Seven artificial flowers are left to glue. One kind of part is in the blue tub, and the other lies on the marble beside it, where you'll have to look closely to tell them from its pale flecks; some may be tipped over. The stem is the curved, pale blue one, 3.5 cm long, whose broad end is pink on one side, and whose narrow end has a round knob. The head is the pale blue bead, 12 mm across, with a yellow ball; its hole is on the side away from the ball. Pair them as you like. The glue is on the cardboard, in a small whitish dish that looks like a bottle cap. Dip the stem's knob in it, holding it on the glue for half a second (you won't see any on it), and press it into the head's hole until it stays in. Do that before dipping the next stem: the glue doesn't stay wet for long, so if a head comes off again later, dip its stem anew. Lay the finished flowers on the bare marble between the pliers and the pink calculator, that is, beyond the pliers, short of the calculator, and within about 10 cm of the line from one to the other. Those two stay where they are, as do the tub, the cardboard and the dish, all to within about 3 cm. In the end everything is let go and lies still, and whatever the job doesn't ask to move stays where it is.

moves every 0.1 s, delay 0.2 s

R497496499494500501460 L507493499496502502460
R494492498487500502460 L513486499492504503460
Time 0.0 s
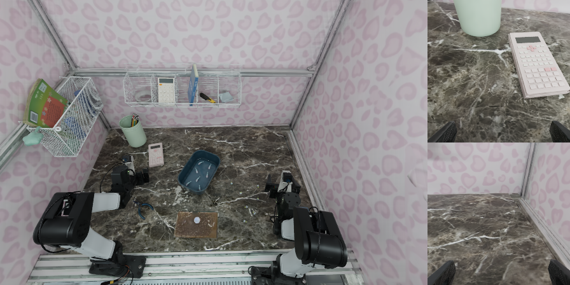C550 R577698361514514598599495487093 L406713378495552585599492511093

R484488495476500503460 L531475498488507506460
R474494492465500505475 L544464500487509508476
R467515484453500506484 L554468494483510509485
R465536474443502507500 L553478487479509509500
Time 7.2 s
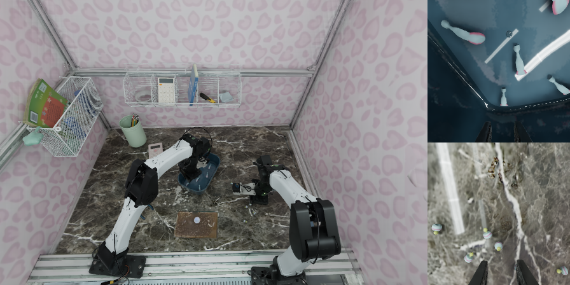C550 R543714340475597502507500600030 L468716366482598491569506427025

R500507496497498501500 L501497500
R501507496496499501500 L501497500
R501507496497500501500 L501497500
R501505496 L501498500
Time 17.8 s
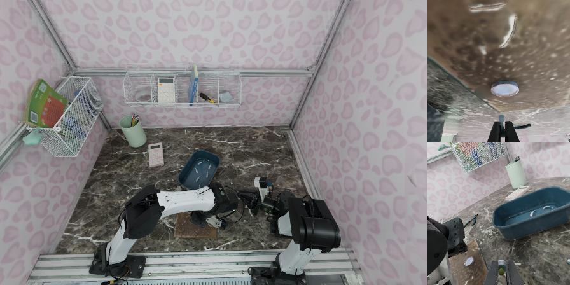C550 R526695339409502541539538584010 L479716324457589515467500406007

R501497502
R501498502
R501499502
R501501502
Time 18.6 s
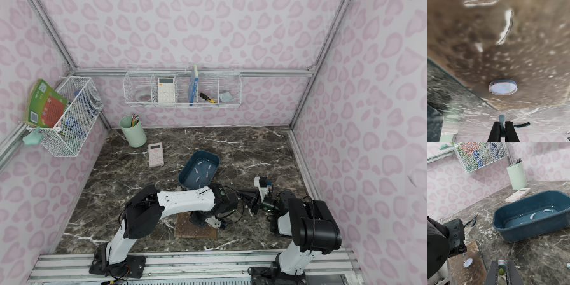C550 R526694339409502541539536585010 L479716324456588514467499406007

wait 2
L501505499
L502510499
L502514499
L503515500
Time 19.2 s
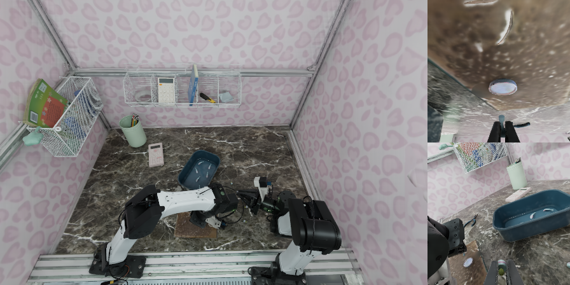C550 R526694339409502541539537585010 L478716323455588514467499406007

L504513500
L505512500
L505512500
L505512500
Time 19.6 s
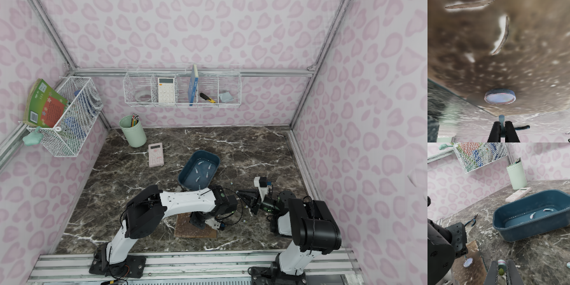C550 R526694339409502541539537585010 L478719323455588514467498406007

L505512500
L505512500
L504510500
L504508500
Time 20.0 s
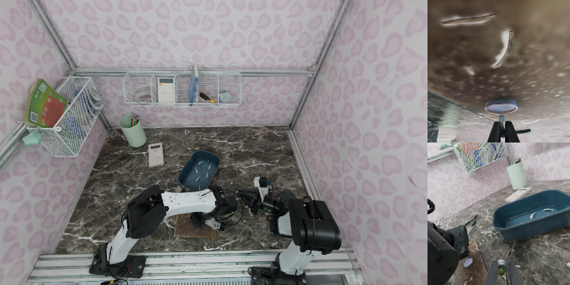C550 R526694339409502541539537585010 L478721323455588514467498406007

L504506500
L504505500
L504505500
L503505500
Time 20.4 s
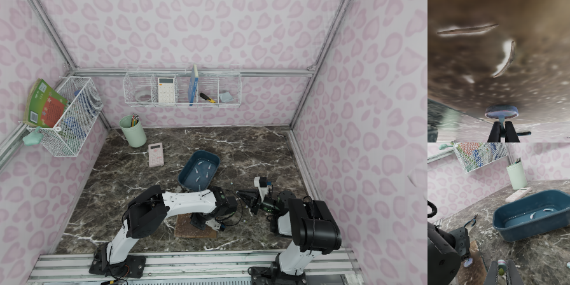C550 R526694339409502541539537585010 L478722323455588514467498406007

L503504500
L503503500
L502503499
L502503500
L502503499
L502503500
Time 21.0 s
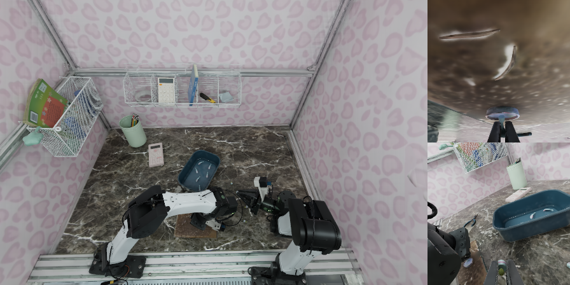C550 R526694339409502541539537585010 L479722323455588515467499406007

L502503500
L502503500
L502502500
L502502500
L502502500
L502495500
L502487500
L502478500
L502469500
R490499501503499499491 L498461505497499491494
R481497502505499498491 L491457508494499484494
R465496504508498497491 L482453516491500475494
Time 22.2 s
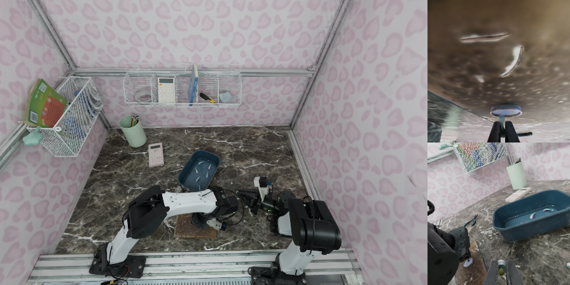C550 R526694339409502541539536585010 L481720324457589515467500406007

R457494507510499496491 L479452526491500468494
R453494510511500496491 L480457531490502465494
R454495513510502496491 L484463530490504464494
R455498515508503496491 L487468528490506463494
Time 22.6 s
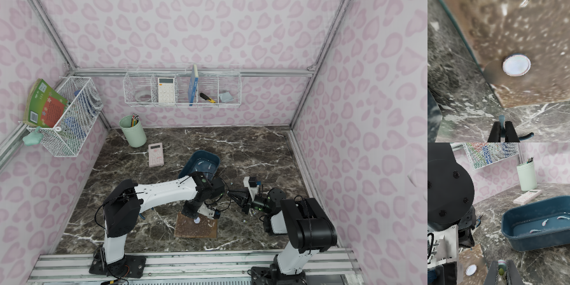C550 R512691339406500534533527590010 L472710331481598505474500403007

R455500515507504496491 L487469527490507462494
R455501515507504496491 L489468526491507461494
R454503515507504496491 L491466525491508460494
R454503516507504495491 L495467521492508458494
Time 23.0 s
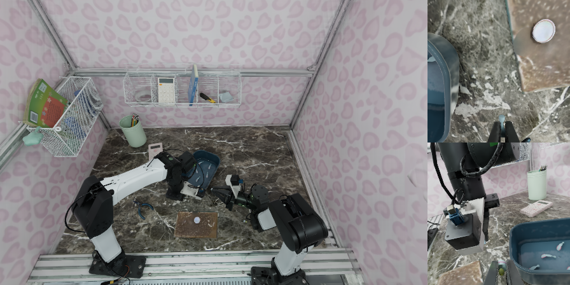C550 R496689341405499531531517594010 L464705343514599494478497402007

R454504516507504495491 L497467518492508457494
R454505516506504495491 L505471510494508464494
R454508516506503495491 L511476503496508472494
R465511514504503496491 L514477496498507480494
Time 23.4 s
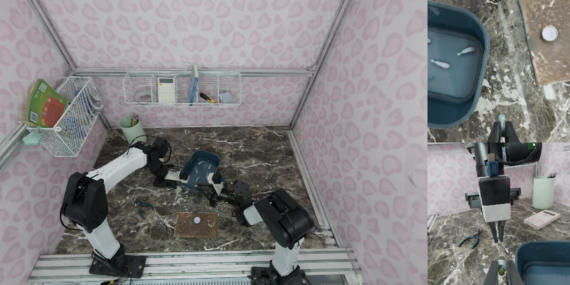C550 R481688344405498531530509595010 L458702351543589487479496402007

R477511511503503496491 L513477495500506484494
R490509507501503497491 L508479496500504488494
R496506504501502497491 L505481497500503492494
R497504502 L503483497500502494494
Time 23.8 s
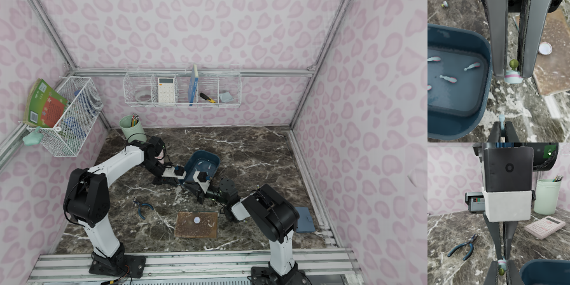C550 R470690348405499532532504595010 L461701352558579481473497404007

R497504500 L502484498500501495494
R497504500 L501483498501501495494
R498503500 L501485498501501496494
R498503500 L501488498
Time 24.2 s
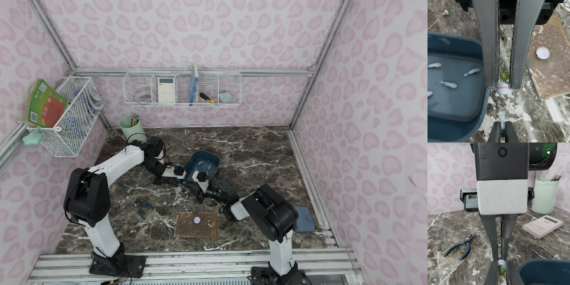C550 R470690348405500532532503595010 L462700352559578480472497404007

R498502500 L501491498
R499502500 L500493499
L500494500
L500496501
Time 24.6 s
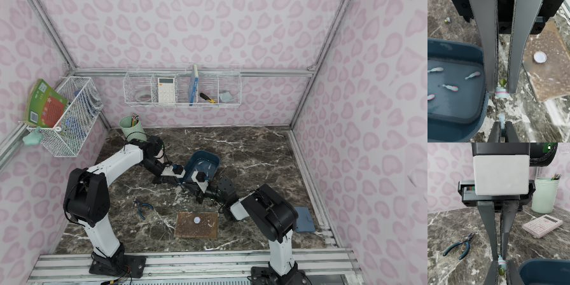C550 R469690348405501533533502595010 L462698351561576479471497404007

L500498501
hold
hold
hold
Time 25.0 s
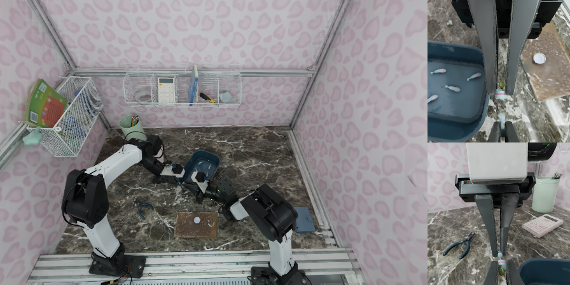C550 R469691348405501533533503595010 L462696351562576480471499404007

R498501500
R496501501
R495501501
R495500501
R497499500
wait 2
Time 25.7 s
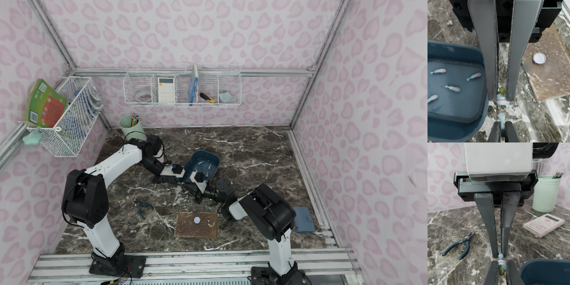C550 R468692349405501532532503595010 L462696351562576480471499404007

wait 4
R498499501
R495499503
R494500503
R494502503
R496504501 L501500499
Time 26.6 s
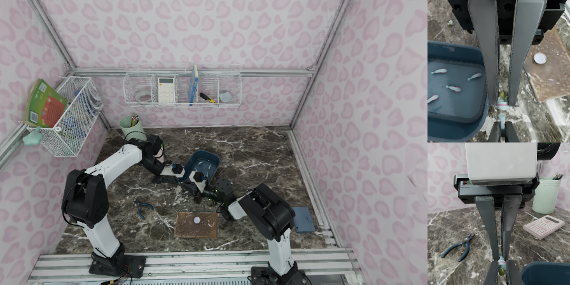C550 R467691349405500533533502595010 L462696351562576481471499404007

R496503499 L502499499499500499494
R496502499499500500491 L505497497499501498494
R495504499498499499491 L509494495499501496494
R493509497497498498491 L516488492497502492494
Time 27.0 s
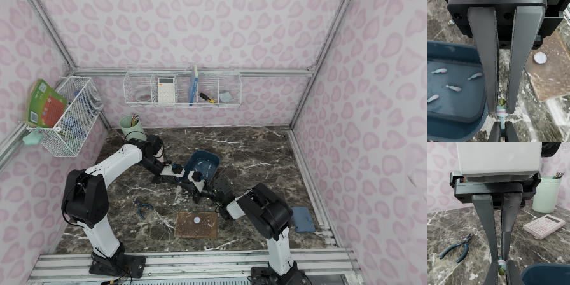C550 R466692350406501533533503594010 L462696351562576481471499404007

R491513494495497497491 L523481488496503487494
R490517492494497496491 L530475484495505483494
R490521490493496495491 L535469481494506479494
R490521490493496495491 L534469481494505480494
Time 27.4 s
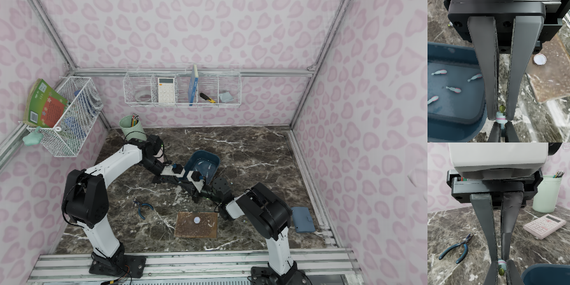C550 R465692350406502533533503594010 L463696351562576480471499404007

R490521490493496495491 L534469482494505480494
R493515493495497497491 L525478487496504485494
R496509495497498498491 L515487492498502491494
R498504497499499499491 L506494497499500496494
R501498500500500501491 L497502502500499502494
R501498499 L497501501
hold
hold
hold
R501498499
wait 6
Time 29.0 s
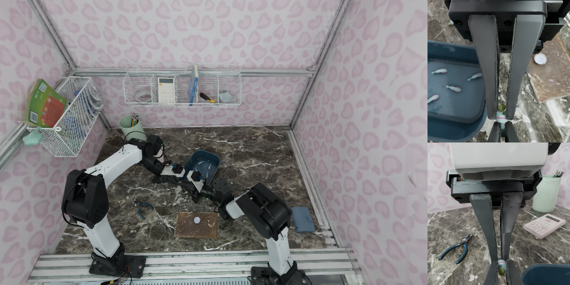C550 R465692350406502533533503594010 L462696351562576481472499404007

R501499499501500500514
R501499500501500500514
R501499500501500500512
hold
R500502500
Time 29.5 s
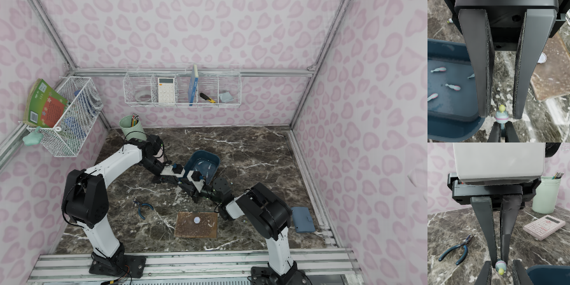C550 R465691350406500533533503594023 L462697351561577481472498404007

R500502500
R501502500
R502502499
R507501498 L499498501
R511498496 L496498502
R520496495495500494500 L485495507499497504494
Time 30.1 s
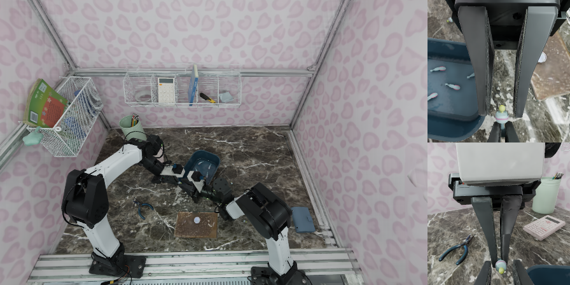C550 R466692350406501533533503594023 L462697351561577481472498404007

R528493495492500490500 L474492513498494510494
R542496496487501483500 L462493522498489519494
R550507494481500478500 L455499526495486525494
R556524492476500473500 L451512526493482530494
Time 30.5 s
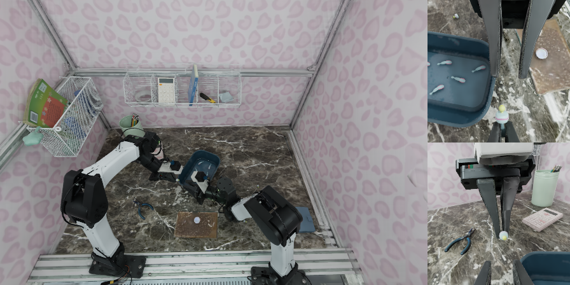C550 R474688348407508535535505593023 L457691356558581486477500403007

R558536488472500471500 L449523526491480532494
R558540486471501470500 L450535525492478533494
R558535485471501471500 L452541527494478532494
R559530483473501472500 L458553525497478530494
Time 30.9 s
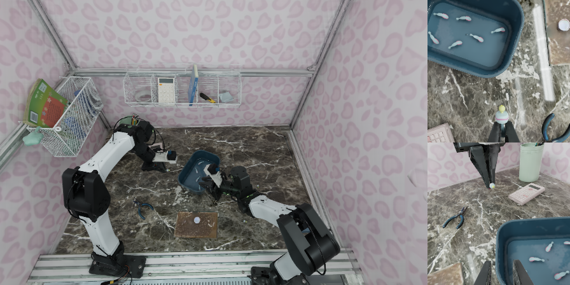C550 R492691350414536536543513589023 L444692365537593493496494400007

R561528482473501472500 L462561525500479528494
R562527480474502472500 L470570522502482523494
R563525480475504472500 L477577517502485520494
R564526480475505471500 L485568514503489515494
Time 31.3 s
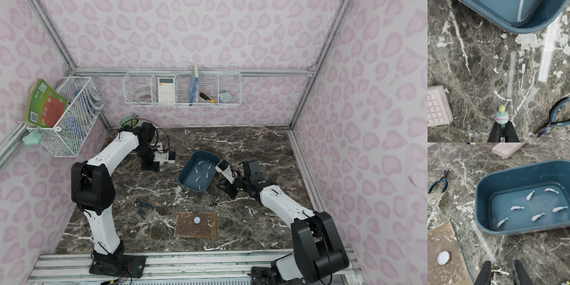C550 R510696350429564530552519583023 L433705371513599495517493402007

R565528480474506470500 L490555513503493511494
R546522481480504478500 L495534511504496506494
R527515482486501486500 L497522509503498504494
R512508483491499493500 L496517503501499503494
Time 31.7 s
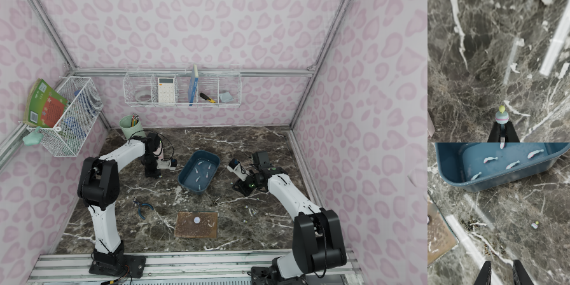C550 R528702349450584522564518575023 L430720373502600498526497404007

R506504489494499496500 L496516500499499503494
R504502492495499498500 L497516498498500503494
R503501494496499498500 L496515497497500503494
R502500496497499499500 L497514497497500503494
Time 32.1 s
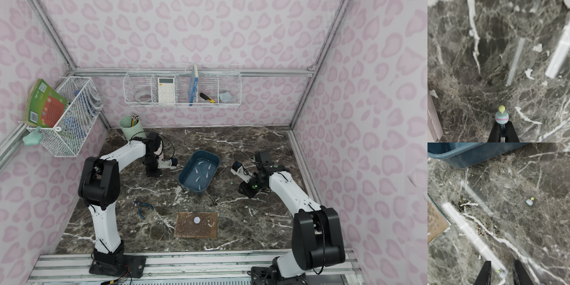C550 R531704346455587517565519574023 L430721375502600501527500404007

L498511497
L499505498
hold
hold
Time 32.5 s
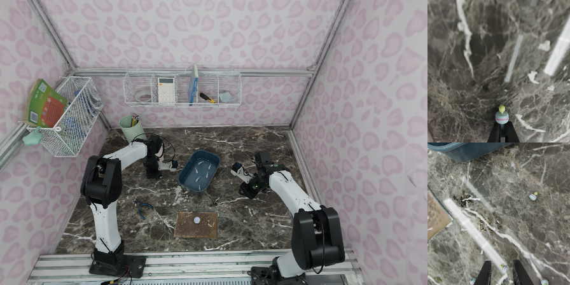C550 R531704345456588515564520574023 L429724374500600498528498404007

hold
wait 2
R508495501500503497506 L501499500500500500515
R517491501499506493506 L501499500500500500515
R533501500499509488500 L501498500500500500512
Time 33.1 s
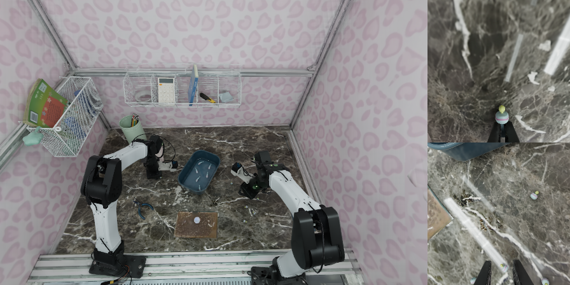C550 R532704345456589514564520574025 L429724374499600498527498404009

R547513498498512484500 L500497500
R552530495498513483500 L499486500
R551541493498513483500 L500475500
R536538494500509486500 L501463501500495499500
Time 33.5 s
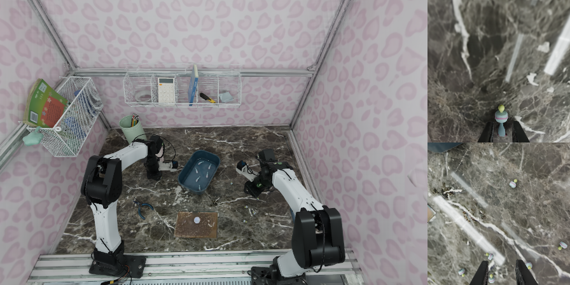C550 R540705347466593517571513569028 L429724374499600498527498404021

R523529500502506490500 L502455501501490499500
R513519504503504493500 L508449497499480498500
R508515504502503495500 L514444493497471498500
R506512501501503497500 L521447489496464498500
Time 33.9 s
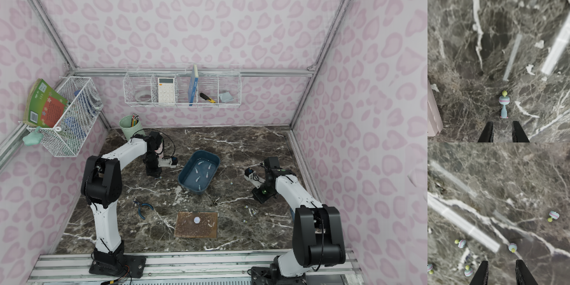C550 R551715345480596518578505562028 L429716375499600496535497406021

R505511499501503498500 L526455485495460497500
R504509497500503499500 L528469479492457498500
R503507497499503499500 L530477479491455498500
R503506497 L533484482491455499500
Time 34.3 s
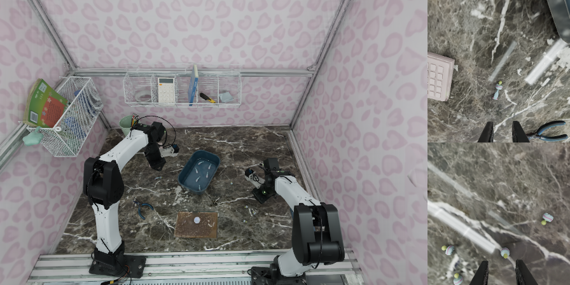C550 R552717346482596520578502562028 L437703374501600496564496423021

R502506497 L534491483490454499500
R502505497 L536498483490454500500
R502505496 L538501484490454501500
R501504496 L542504484491455502500
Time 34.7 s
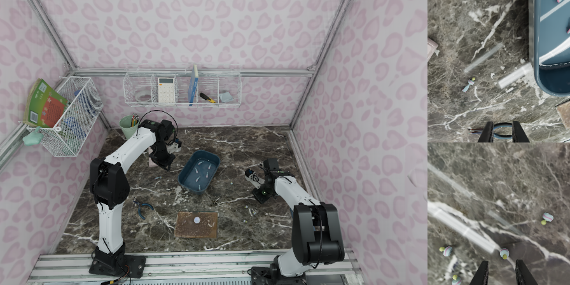C550 R552718346483597520579501561028 L448699369504599490589492455021

R501502498 L546507485491456502500
L549513484492462502500
L552517484493467502500
L554525485496477501500
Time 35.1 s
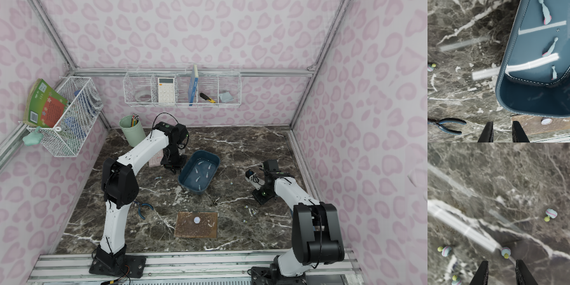C550 R552719345484597519580502560028 L462702364506599485599493493021

L556530487498485499500
L544530493500490498500
L531529498501493498500
L515519503501494498500
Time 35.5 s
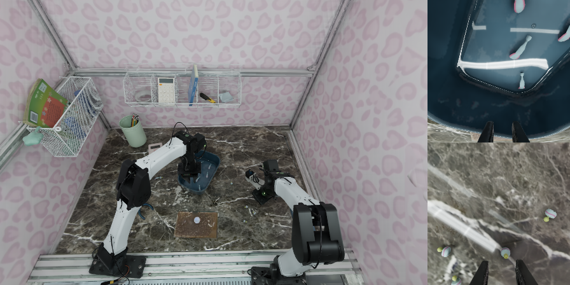C550 R552719345484597519580502560028 L477710358506598481600495507021

L505511505501495499500
L501505504500497499500
L500504502
L498504501
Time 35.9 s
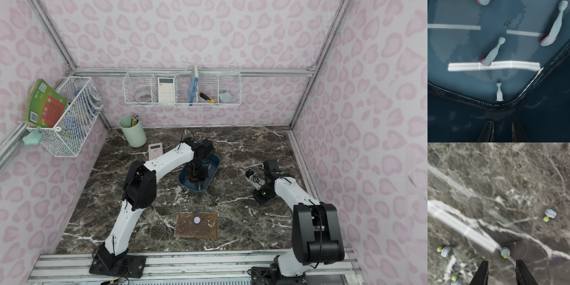C550 R552719345484597519580502560028 L483715357508598483599494511021

L498503501
L498503500
L498503500
L498502500
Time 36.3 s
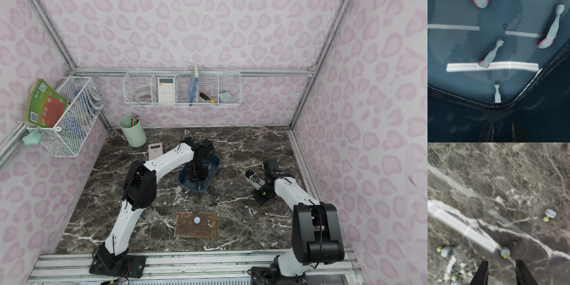C550 R552719345484597519580502560028 L484716358509598483599493512021

hold
hold
hold
hold
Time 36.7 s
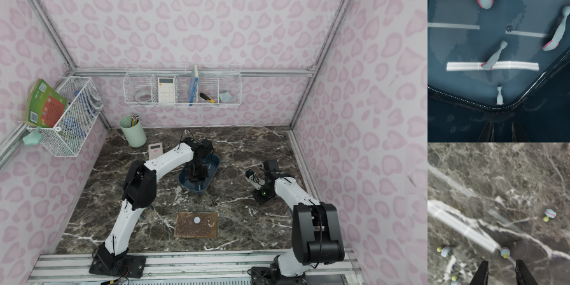C550 R553719345484597519580502560028 L483716358509598483599494512021

R501504501 L500506501
R502507501 L500510502
R502509502 L499513502
R502510502 L500512503
R501509503 L500510503
R500509503 L501508503
R499510502 L501509502
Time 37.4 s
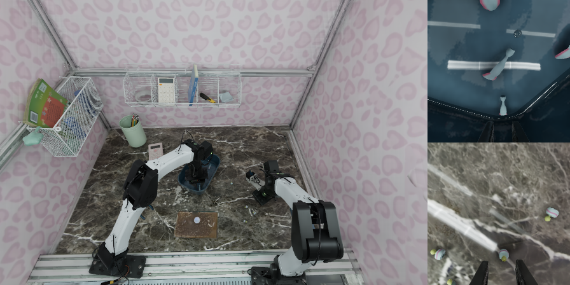C550 R553721345484597518581502559028 L483721358508598482599494513021

R499509502 L501507502
R499508502 L502506502
R499504503 L502504502
R499503503 L501502501
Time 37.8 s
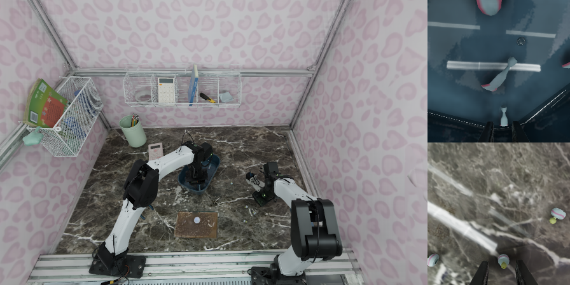C550 R554724345484597518581502559028 L483723358508598482599494513021

R499502502
R499502501
R499502501
R499502501 L501498501
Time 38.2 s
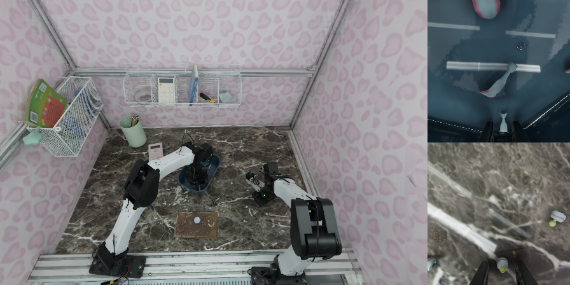C550 R554724345484597519581502559028 L483724358508598482599494513021

hold
hold
hold
hold
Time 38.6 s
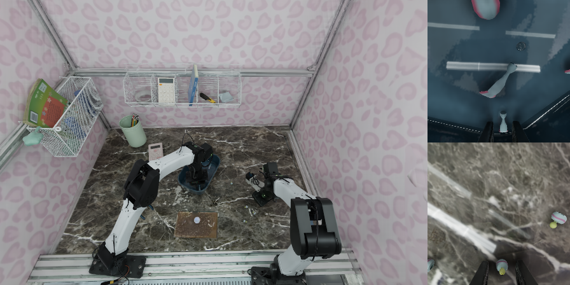C550 R554725346484597519580502559028 L483724358508598482599494513021

hold
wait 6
R499500499500500500472 L500499501501500500480
R499500499500500500472 L500499500501500501480
R500499500500500500488 L500499500500500501493
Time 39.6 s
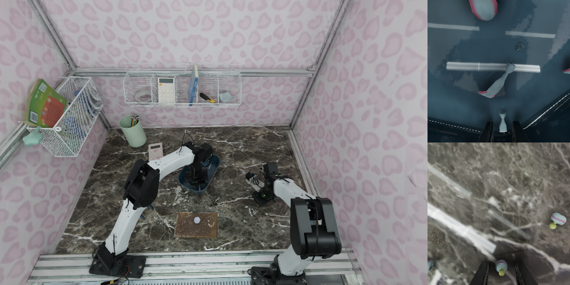C550 R554725346484597519580502560012 L483724358509598482599494513008

R500499500501500500491 L500499500500500500494
R500499500501500500491 L500500500500500500494
R500499500501500500491 L499501499500500501494
R500492500 L499492499
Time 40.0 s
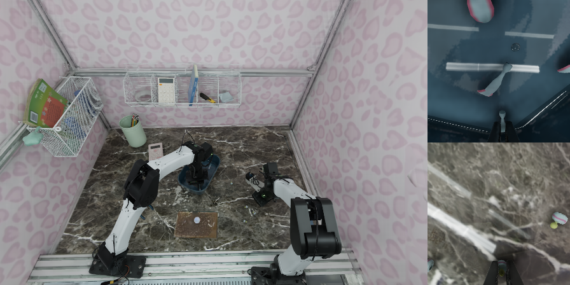C550 R554725345484597519580502560010 L483723359509598483599493513007

R500484500 L499483499
R500475500 L499468500
R500466502 L499456500
R492461503505496508491 L498451494499497500494
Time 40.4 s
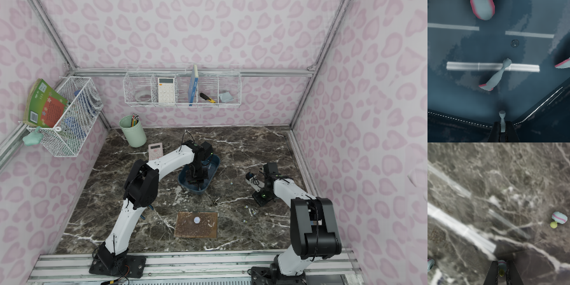C550 R554724344484597518580502560010 L483720359509598483599493513007

R484461502508491516491 L496450487497495501494
R471463496510487523491 L494456470493488500494
R460464494512484528491 L496455458492481499494
R449465492515482530491 L499464445491475497494
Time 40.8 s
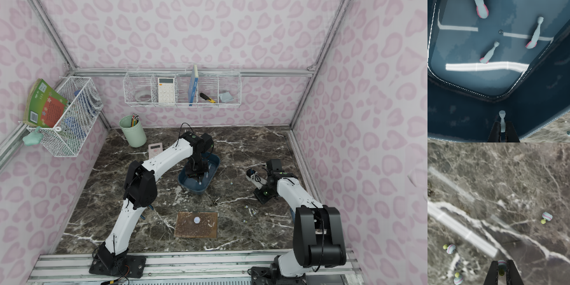C550 R551714345473594523577507563010 L484707359510598483598493516007

R445467491516482532491 L503470440491472495494
R442466493519483532491 L506485441490470494494
R441464496521484532491 L510497447491469493494
R439462497524485532491 L512510452490468493494
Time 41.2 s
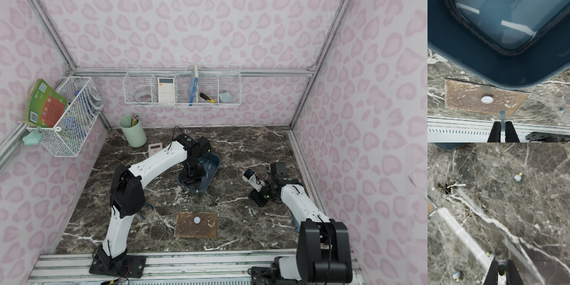C550 R538707341444579527563519575010 L482699340514596476593496537008

R439460499525487533491 L514517455491468493494
R441458501526489533491 L515525463491470492494
R443455503527491533491 L517531469492471492494
R447453505530492534491 L517527483494477492494
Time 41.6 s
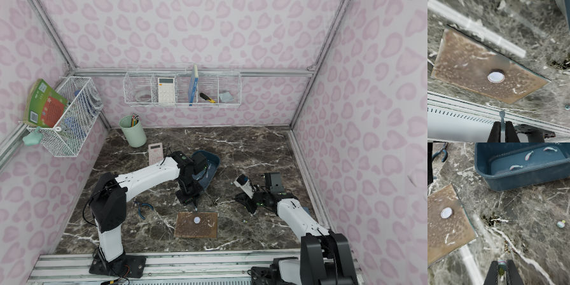C550 R520703336421554529546521586010 L481706322521593470579502561008

R449450506532494535491 L517521494497483492494
R461453509530496532491 L516509502500488492494
R469455507529497530491 L513505502500492493494
R478456506526498524491 L509501500499495495494
